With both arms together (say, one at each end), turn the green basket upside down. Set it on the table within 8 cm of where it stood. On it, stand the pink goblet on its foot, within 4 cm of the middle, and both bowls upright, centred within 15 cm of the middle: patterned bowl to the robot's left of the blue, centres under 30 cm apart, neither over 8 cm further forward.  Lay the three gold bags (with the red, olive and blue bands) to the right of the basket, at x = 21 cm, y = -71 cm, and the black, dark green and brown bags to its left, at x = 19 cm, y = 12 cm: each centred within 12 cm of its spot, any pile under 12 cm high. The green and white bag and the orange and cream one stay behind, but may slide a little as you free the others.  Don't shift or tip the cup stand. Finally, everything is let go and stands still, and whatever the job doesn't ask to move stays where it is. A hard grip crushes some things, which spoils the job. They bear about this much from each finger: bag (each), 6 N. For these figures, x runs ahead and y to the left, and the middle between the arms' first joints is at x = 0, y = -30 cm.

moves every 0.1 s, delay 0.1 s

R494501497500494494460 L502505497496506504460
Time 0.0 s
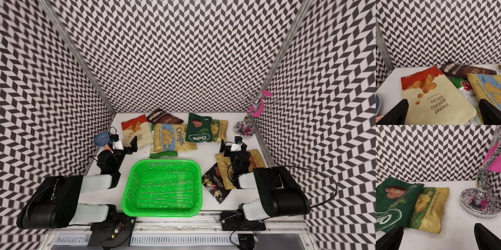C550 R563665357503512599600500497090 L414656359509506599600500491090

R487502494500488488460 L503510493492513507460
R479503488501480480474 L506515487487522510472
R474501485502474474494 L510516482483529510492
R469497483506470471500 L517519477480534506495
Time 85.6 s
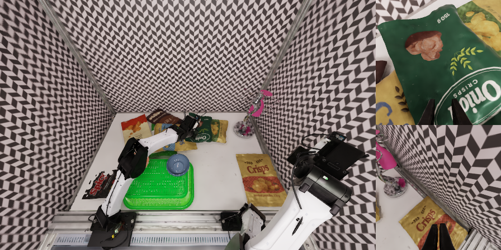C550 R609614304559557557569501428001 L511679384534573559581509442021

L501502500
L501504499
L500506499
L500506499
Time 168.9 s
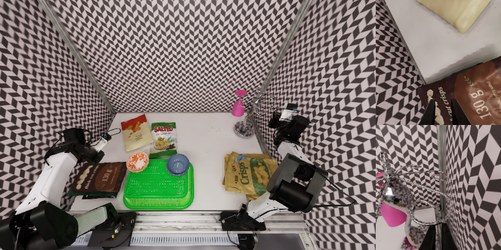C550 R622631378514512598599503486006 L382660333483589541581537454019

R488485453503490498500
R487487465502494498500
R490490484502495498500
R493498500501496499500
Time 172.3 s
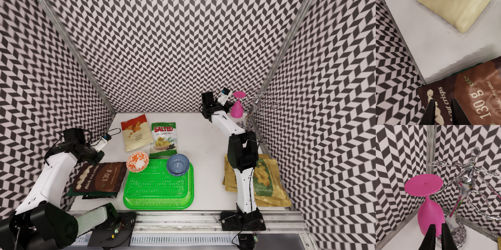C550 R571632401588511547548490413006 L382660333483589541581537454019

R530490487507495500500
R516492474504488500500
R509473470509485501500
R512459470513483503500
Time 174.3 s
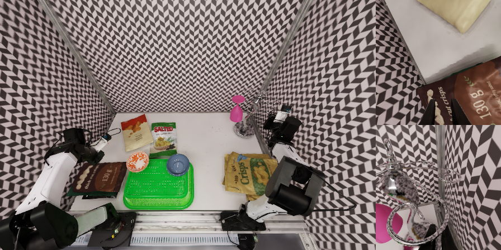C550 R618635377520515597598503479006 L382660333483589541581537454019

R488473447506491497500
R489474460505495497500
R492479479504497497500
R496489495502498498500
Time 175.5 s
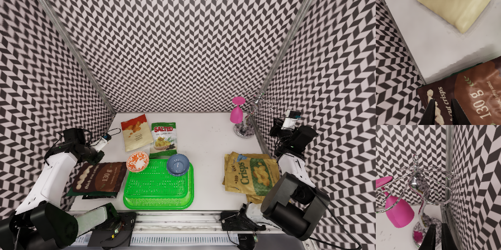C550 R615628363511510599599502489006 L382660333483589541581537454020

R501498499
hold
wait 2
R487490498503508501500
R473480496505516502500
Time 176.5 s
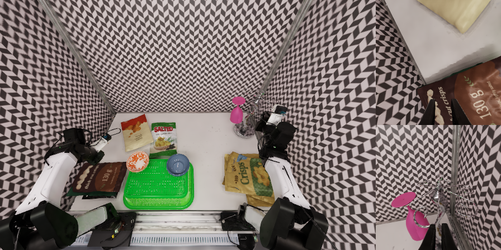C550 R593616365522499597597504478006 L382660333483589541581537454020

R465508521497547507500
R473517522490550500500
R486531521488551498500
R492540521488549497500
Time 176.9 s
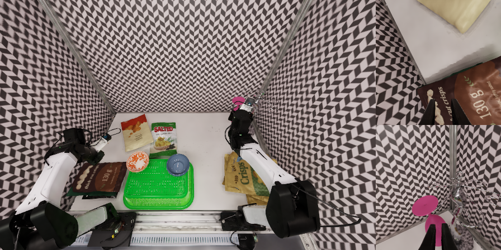C550 R572618377551504586586505449006 L382660333483589541581537454020

R516531519493537498500
R534518517497524498500
R547504511501512499500
R547496513504505500500
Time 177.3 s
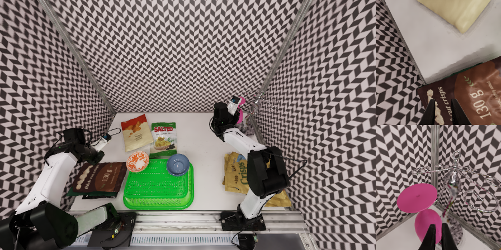C550 R575629385575510565566495425006 L382660333483589541581537454020

R534496504504493500500
R521498495503483500500
R518500486501477500500
R519489485504475501500
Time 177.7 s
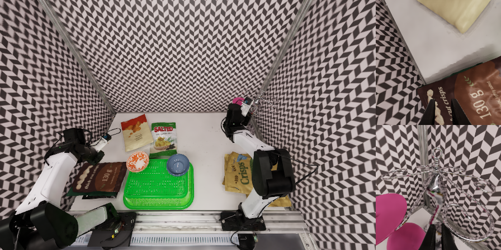C550 R588632384575511565566495425006 L382660333483589541581537454020

R520482491506474501500
R520485495506473501500
R520489500505471500500
R518492503504470500500
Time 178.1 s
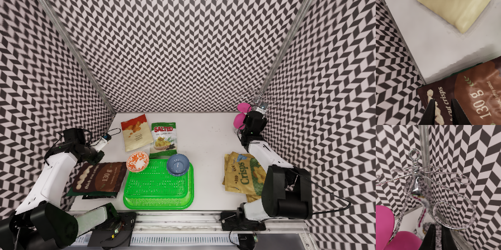C550 R601631376559512580581497441006 L382660333483589541581537454020

R516493509504469500500
R514493512503468500500
R513493517503467499500
R514493523503467499500
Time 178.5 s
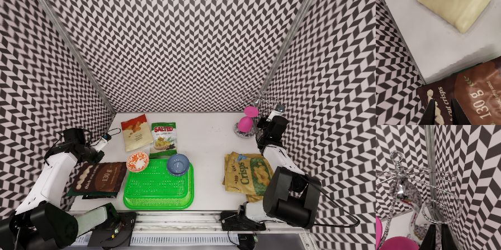C550 R613631374539513591592500460006 L382660333483589541581537454020

R505491508503472499500
R495488489504477499500
R485486467504484498500
R481486454503489498500
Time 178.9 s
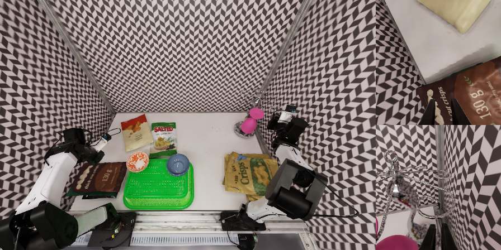C550 R620631375520513597598502479006 L382660333483589541581537454020

R484487466503493498500
R489490484502495499500
R493500499500496500500
R496507502498497501500
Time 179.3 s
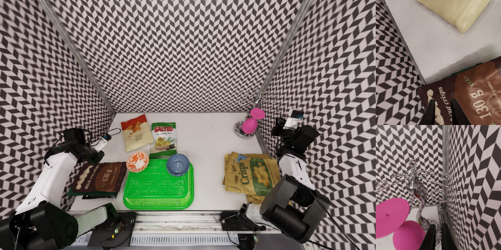C550 R616625362514508599599501486006 L382660333483589541581537454020

R498507502
R498506502
R499505502
R500505502
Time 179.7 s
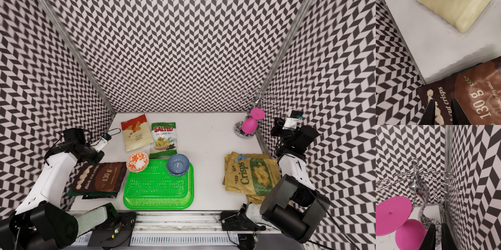C550 R615626363512508599599501488006 L382660333483589541581537454020

R500504502
R500503502
hold
hold
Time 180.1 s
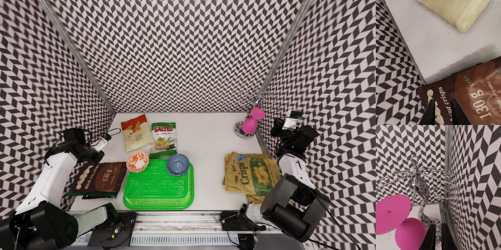C550 R615627363511509599599501488006 L382660333483589541581537454020

hold
hold
R497501498502500507540
R495503496504500514540
R489507493507499523540
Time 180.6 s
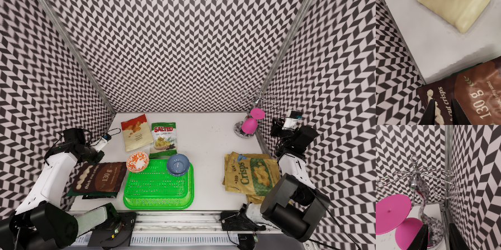C550 R615628363511510599599504488035 L382660333483589541581537454020

R484507490510498528540
R474515491513500522535
R466521492515502514516
R461527498513507496500
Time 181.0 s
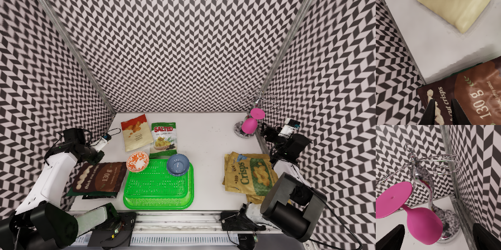C550 R609639360509510599595529489087 L382660333483589541581537454020

R467526503512513482500
R475526506508518472500
R482527503504522467500
R497506499506519473500
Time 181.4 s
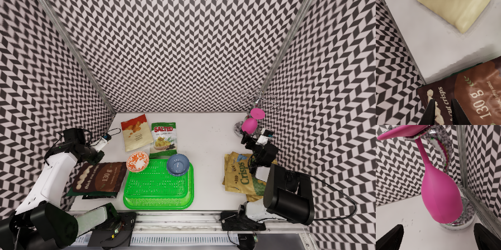C550 R592659362512511599597519486089 L382660333483589541581537454020

R510486497509516481500
R518473497511512488500
R513476497509508493500
R508484498506505496500
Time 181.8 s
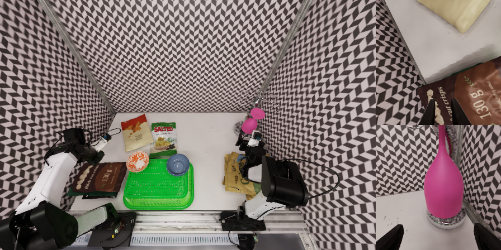C550 R590661362523506597597502477089 L382660333483589541581537454020

R506488498504504498500
R505490498504503499500
R503493499503502499500
R501495499
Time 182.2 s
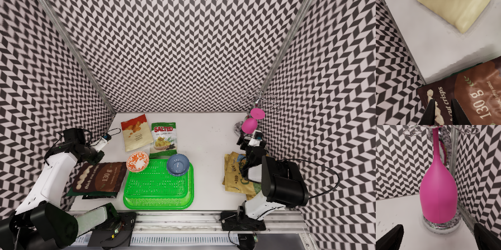C550 R592659362527502596596500473089 L382660333483589541581537454020

R500498499
hold
hold
R499502500
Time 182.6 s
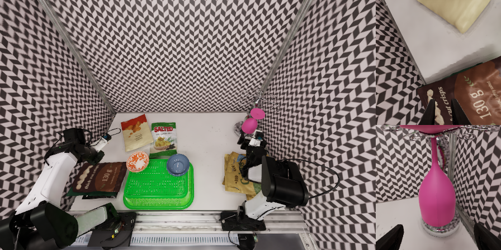C550 R593658361528500596596500472089 L382660333483589541581537454020

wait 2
R502503514501501500500
R504506528503503499500
R505505527503503499500
R506501529506503499500
R506495526508502498500
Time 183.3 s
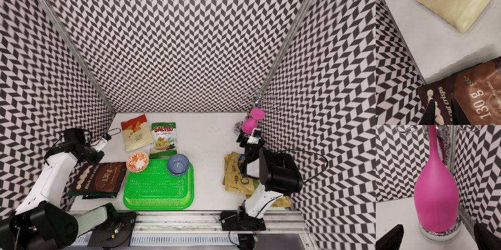C550 R594661367530500595595500470089 L382660333483589541581537454020

R506494526507502498500
R505496523506501498500
R504495520506501498500
R504498519505500498500
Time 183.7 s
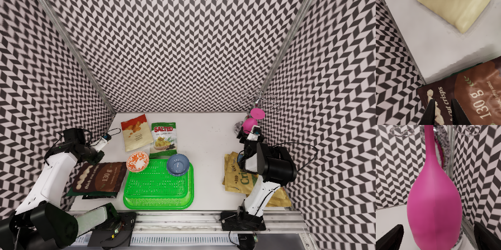C550 R597661374532494595595500468089 L382660333483589541581537454020

R502500514503500499500
R501499512
R501499512503500499500
R502501513
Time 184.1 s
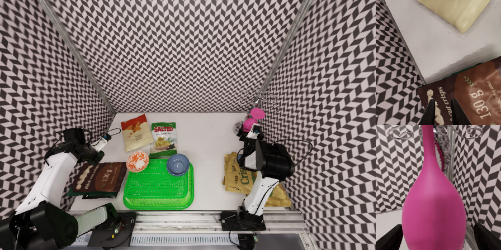C550 R598660377532491594595500468089 L382660333483589541581537454020

R502503513
R502503513502500499500
R502501512
R501502509
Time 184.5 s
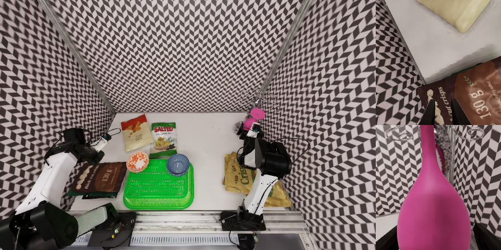C550 R598660380532489594595500468089 L382660333483589541581537454020

R500502506
R500501505
R500501505
R500501505
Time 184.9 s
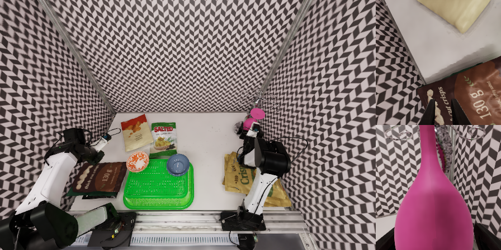C550 R599660381532488594595500468089 L382660333483589541581537454020

R500502504
R500502502
R499502501
hold
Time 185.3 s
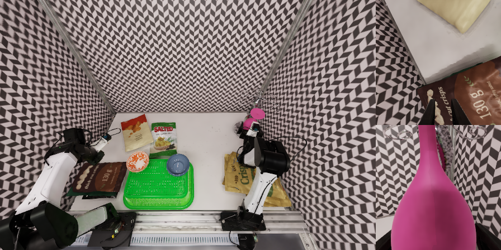C550 R599661382532488594595499468089 L382660333483589541581537454020

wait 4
R500500500500500500495
R500500500500500500495
R500500500500500500495
R500500500500500500495
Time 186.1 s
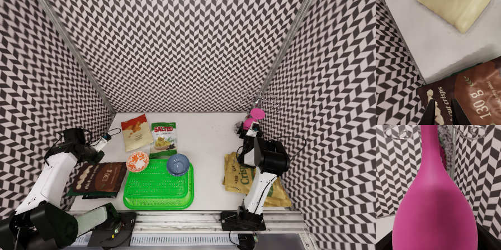C550 R599661382532488594595499468085 L382660333483589541581537454020

R500500500500500500495
R500500500500500500495
R500500500500500500495
R500500500500500500495
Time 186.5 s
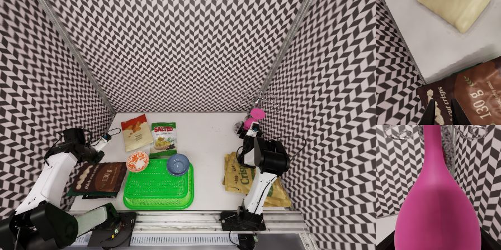C550 R599661382532488594595499468080 L382660333483589541581537454020

R500500500500500500495
R500500500500500500508
hold
hold
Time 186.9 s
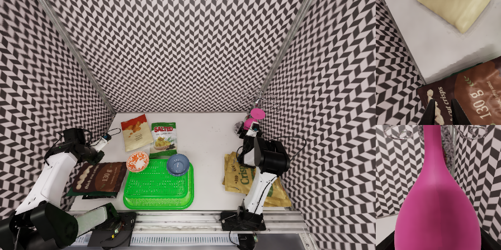C550 R599661382532488594595499468079 L382660333483589541581537454020

hold
R499496497
R499492495
R498490491
R496488488
R495487484
R495486483
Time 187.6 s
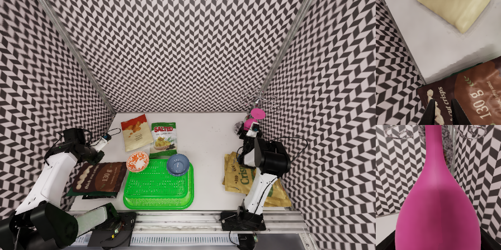C550 R598661381532489594595499468079 L382660333483589541581537454020

R495486483
R495486485
R496486487
R496486487
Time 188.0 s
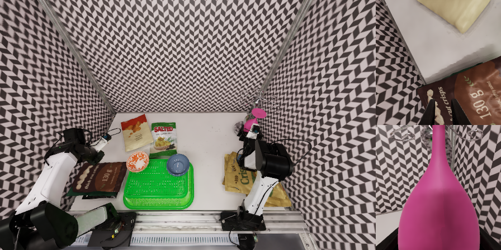C550 R597660377532490594595499468079 L382660333483589541581537454020

R496486487
R496486486
R497487488
R498488491
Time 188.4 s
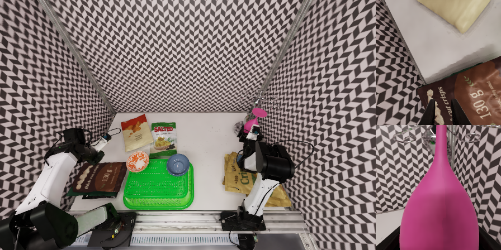C550 R596659375532490594595499468079 L382660333483589541581537454020

R499488493
R499489494
R499489494
R499489494
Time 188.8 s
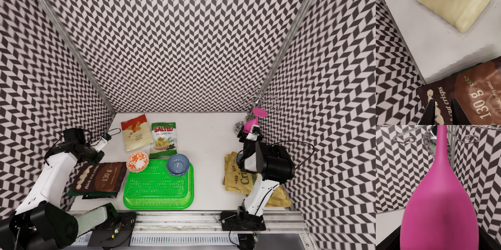C550 R596659374532490594595499468079 L382660333483589541581537454020

R499490495
R500491497
R500495499
R500497500
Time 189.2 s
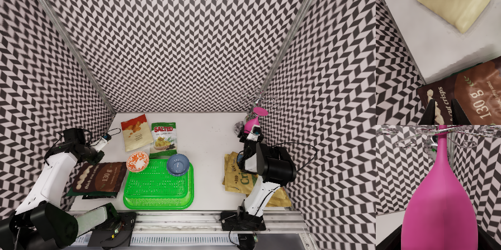C550 R595657373532488594595499468079 L382660333483589541581537454020

hold
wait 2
R500500500500500500505
hold
hold
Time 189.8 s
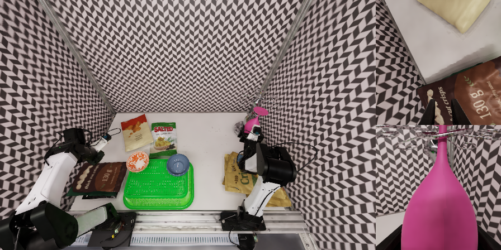C550 R595656373532488594595499468079 L382660333483589541581537454020

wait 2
R504500500500497500500
R507500501500495500500
R509500501500493500500
R511500502500492501500
R509499504500491501500
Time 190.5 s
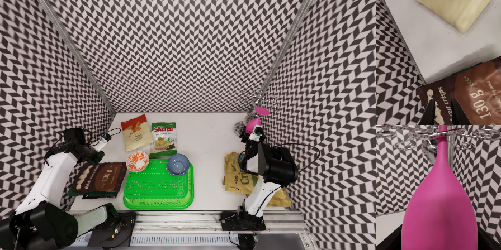C550 R598656372530488595595499470079 L382660333483589541581537454020

R507499507500490501500
R507497512499490501500
R506498516498491501500
R503498520496493502500
